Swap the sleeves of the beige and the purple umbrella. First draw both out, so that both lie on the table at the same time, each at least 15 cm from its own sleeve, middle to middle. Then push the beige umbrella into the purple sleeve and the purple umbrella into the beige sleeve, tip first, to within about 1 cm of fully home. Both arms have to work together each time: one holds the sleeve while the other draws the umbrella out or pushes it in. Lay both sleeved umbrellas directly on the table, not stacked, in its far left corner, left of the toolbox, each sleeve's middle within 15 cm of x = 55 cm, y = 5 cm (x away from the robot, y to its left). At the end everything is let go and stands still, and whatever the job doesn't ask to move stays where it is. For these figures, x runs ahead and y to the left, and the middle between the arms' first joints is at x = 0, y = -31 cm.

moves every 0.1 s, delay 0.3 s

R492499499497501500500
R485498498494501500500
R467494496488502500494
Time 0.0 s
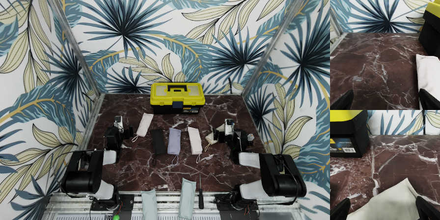C552 R591703374490541591599503510095 L441700378501536593600497500094

R457487496484505499494
R449487493480508499500
R450495488474511498500
R455505483470513497500
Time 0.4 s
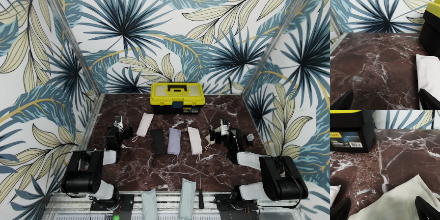C552 R582703373487548587599503513091 L441700378501536593600497500094

R458511481468514495500
R459516478467514494500
R458517476467514493500
R458514476468514493500
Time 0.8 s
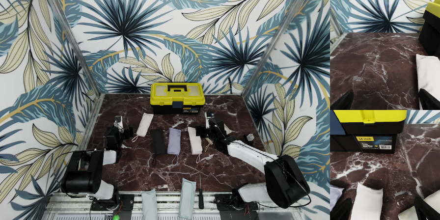C552 R558695373486562577599507512090 L441700378501536593600497500094

R458512476469513493500
R458512476469512493500
R458513474469511492500
R466519475471509493500
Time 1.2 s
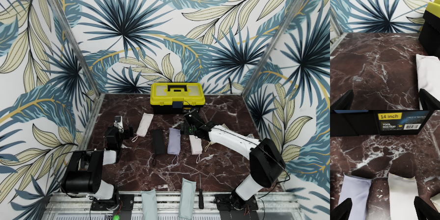C552 R537697371492582557600507504090 L441700378501536593600497500094

R475524475472508494500
R494526478478506494500
R504523483483505494500
R510515486489503495500
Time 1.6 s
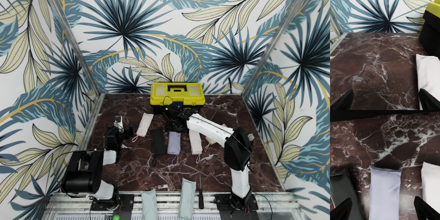C552 R519699369497593536600505496090 L441700378501536593600497500094

R508507491493502497500
R506503495495502498500
R506502496496502498500
R507502497497502497500
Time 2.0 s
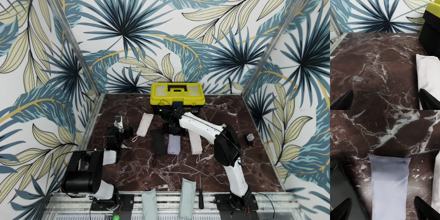C552 R516705365501597523600501493090 L441700378501536593600497500094

R507502497497502497500
R506503498497501498500
R505503499
R503502499
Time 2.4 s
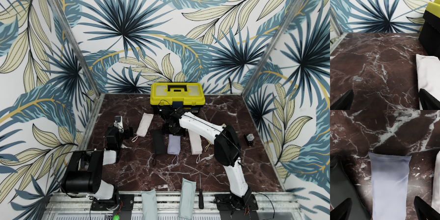C552 R517705365501598522600501492090 L441700378501536593600497500094

hold
hold
hold
hold
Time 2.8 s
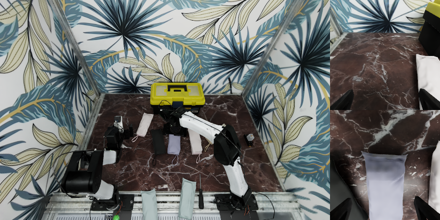C552 R518706364503598520600499491090 L441700378501536593600497500094

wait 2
R499506502499500500500
R500512504497499500500
R502525506494499500500
R505535509491499501500
R505537508492499501500
R501533506495499502500
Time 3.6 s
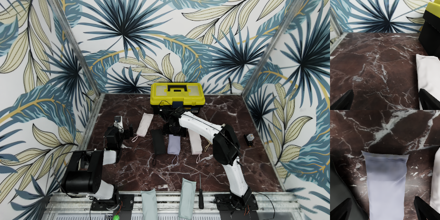C552 R518708365503598518600499491090 L441700378501536593600497500094

R497520503499498502495
R497513501500498502495
R498509499500498501487
R500508498499498500489
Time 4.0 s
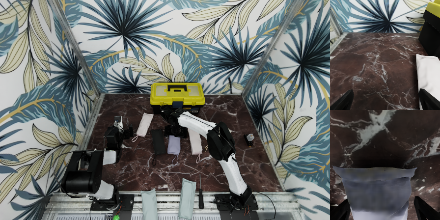C552 R520718367503600509599498490089 L441700378501536593600497500094

R501508497499498499494
R502507497
R502507497
R502506497
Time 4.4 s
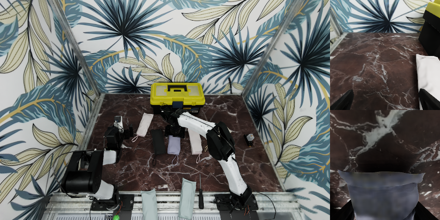C552 R519719368501599510600500491076 L441700378501536593600497500094

R502506497499499499492
R501504498499500500492
R501503499500500500495
hold
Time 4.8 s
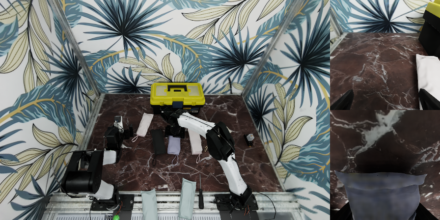C552 R519720367502600510600499491074 L441700378501536593600497500094

hold
hold
R500499499500500500493
R500499500500500500492
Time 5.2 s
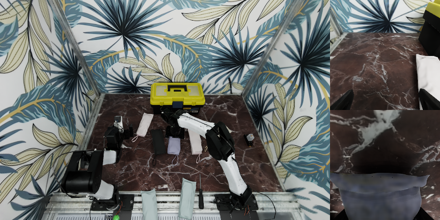C552 R520721367502600509600499492068 L441700378501536593600497500094

R501499500500500500495
R502499500
hold
hold
R502499500500500499460
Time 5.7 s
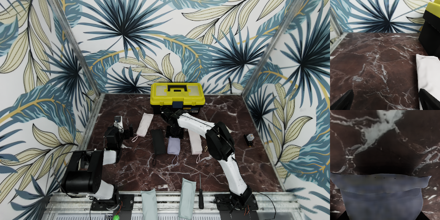C552 R519721367501600509600500492061 L441700378501536593600497500094

R501499499500500499460
R502499499500500499460
R502499499500500499460
R502499500500500499460
R502499499500500499460
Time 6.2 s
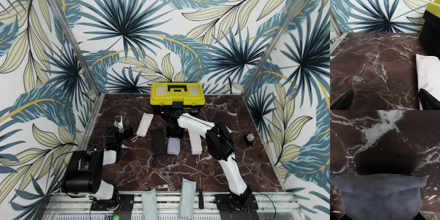C552 R519721367501600510600500492055 L441700378501536593600497500094

R502497499 L506497496500502500500
R502496499 L511494492499504500500
R502483500 L524486482498509501484
R502471501 L537481473498513502484
R504458502500503499490 L548482466496517502491
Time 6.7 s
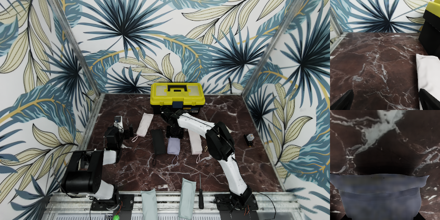C552 R519721367501600510600500492054 L441700377501537593600497500094

R503447505501505502490 L551488462493519503500
R509451507502512503490 L551497461490519504500
R518459505501519503490 L551501460489520505500
R526464504501525503490 L552502462489520505500
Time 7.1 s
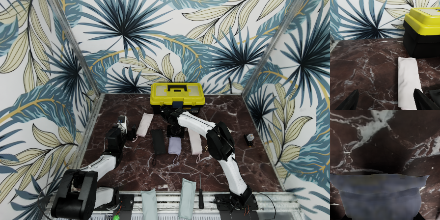C552 R520717366504600508600497492054 L453690371512533594599498488079

R527464505502529504490 L552498465491519505500
R526464504503530505490 L553494467493519505500
R526466503503531505490 L553493469494518505500
R526469502502531505490 L553495470495517504500
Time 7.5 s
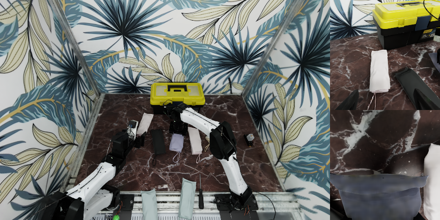C552 R526711367507600505597495477054 L470687359532540586594499465079

R526470502502531505490 L553496472496517504500
R524471502502529505468 L553500475496516503500
R521472501502528505467 L552501477496515503500
R513474500502521506468 L542499484497511502500
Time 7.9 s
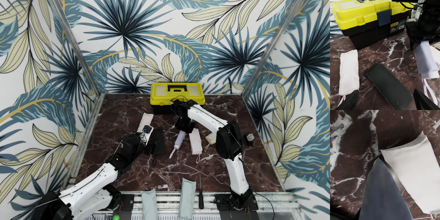C552 R534707368508600503588495454034 L487686349548546575584500446079

R506477499502515506490 L532496489498508500500
R501479499502510506490 L516494497500503499500
R498481499502506505490 L508494500
R497481499502504505490 L504493502
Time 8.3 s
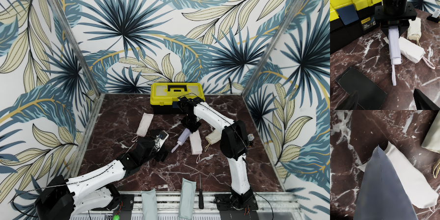C552 R543704369509600501573494432033 L506688339560552561571501429079

R496481500503504505490 L504493502
R496481500503503506490 L504493502
R496481501503503506490 L504493502
R496482501503502505490 L503494502
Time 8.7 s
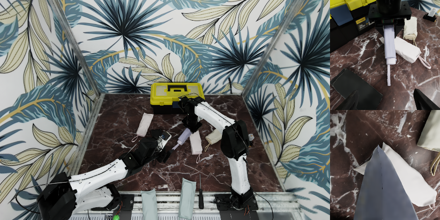C552 R544704368509600500570494429033 L508688338561553559569500428079

R498487501502502504490 L502495502
R498494502 L501497501
R498498503 L501498501
R498499503
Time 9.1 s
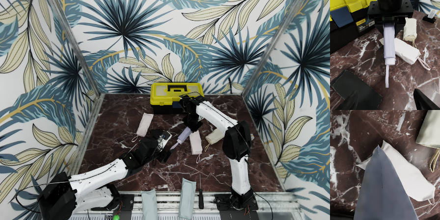C552 R543700368506600502569497427033 L509687339561552559570500428079

R498499503
R499500502
hold
R500502500
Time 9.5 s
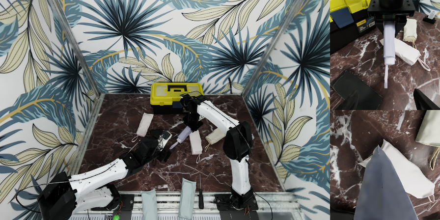C552 R543698368504600502568499426033 L509687339561552560570500428079

R500502500
R500503500
R500503500
R500502500
R500502500
R500502500
R500502500
R500502500499500500490 L500500500502501502500
R500502500498500501490 L500500500505502505500
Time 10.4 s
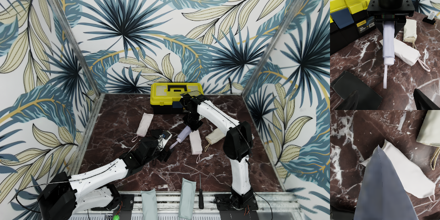C552 R543698369504600503568500426033 L509686339561552560570500428079

R499502499496502504490 L501501501511504510500
R498502498494503506490 L501501502517505515500
R498502498492504508490 L500501503521506519500
R497503496491504509490 L499501504524506522500
R496505495490504510490 L497503505526506524500
R495506493489504510490 L496505505526506525500
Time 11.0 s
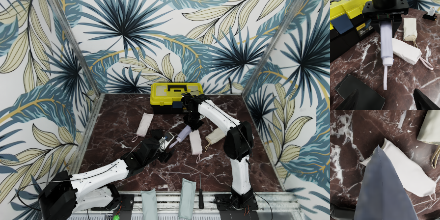C552 R543698369500600501566501425033 L510686339560551562566512426079

R495506493488504510490 L494507505526506525500
R494506493488503510490 L493509504526505526500
R494505493489503511490 L494509504526505526500
R494504493489504511490 L495508504526506526500
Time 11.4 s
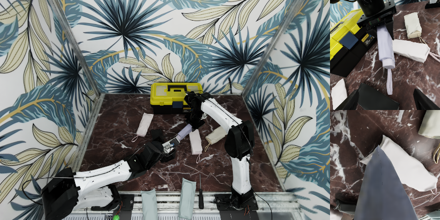C552 R543697369491599495563502422033 L512684340556545570556542428079

R493504492488504511490 L494506504526506525500
R493505492488503511490 L494505504526506525500
R493505492488503511490 L496504502526506525500
R493504492488503512490 L497503502527506525500
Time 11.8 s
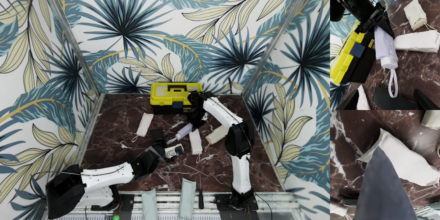C552 R543698368481598489559502419033 L512685341551539577538569439079

R493502492488503512490 L497503502527506524500
R493502492489503511490 L496502502527506524500
R493503492490502509490 L496500502526506523500
R493502492492501507490 L497498501526507522500
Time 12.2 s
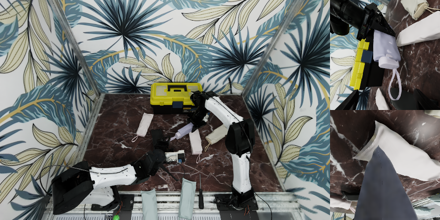C552 R542698368472594482555501416033 L513686341549531582517589457079

R494503492493500506490 L498498500521506518500
R495503493494500504490 L497499500517504515500
R496504493494499503490 L496499499511503510500
R496504493494499503490 L495501499507502506500
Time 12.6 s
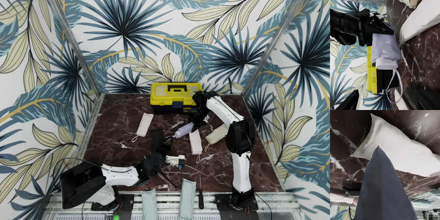C552 R542698367466592479552500415033 L513687342549521585494598479079

R497504494495499502490 L495505498503501504500
R498501497497500502490 L495508498501500504500
R499498499 L494510498500500504500
R500498500 L494511498499500504500
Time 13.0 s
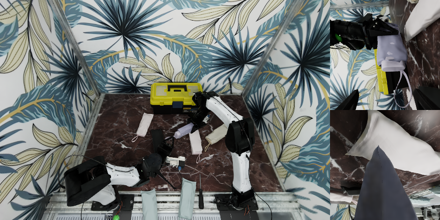C552 R541699366464590476553498415033 L513684343550514585487599491079

L495510498499500503500
L497507499
L499504500
hold
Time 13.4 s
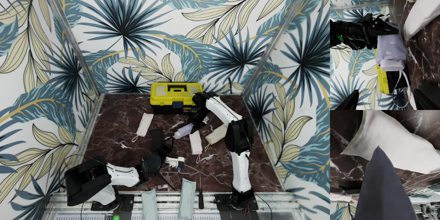C552 R540699365462589474553497415033 L513685342550514585485599492079

hold
hold
hold
L502501504
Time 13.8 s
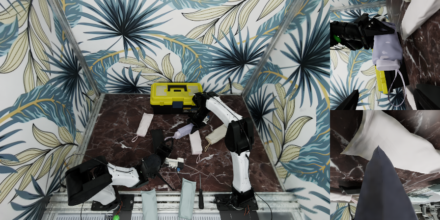C552 R540699365462589474553497415033 L512687342550516585483598492079

L504502508501500499500
L509505518504499497500
L514504527506499494500
L520498531508499492500
L523487530509500490500
L524479524509501490500
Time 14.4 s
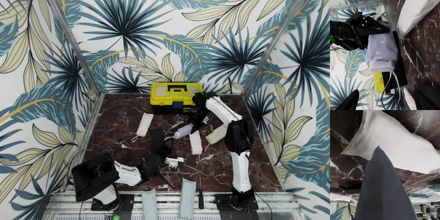C552 R540699365462589474553497415033 L512692345548517586481598491079

L523481519507502492500
L518486513505502494500
L514491510503501497500
L509494506502501498490
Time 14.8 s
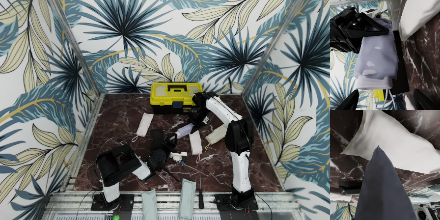C552 R540699365462589474553497415033 L518694353547511588485599496079

L506495505501501498490
L504496503501501499495
L504496503
L504496503
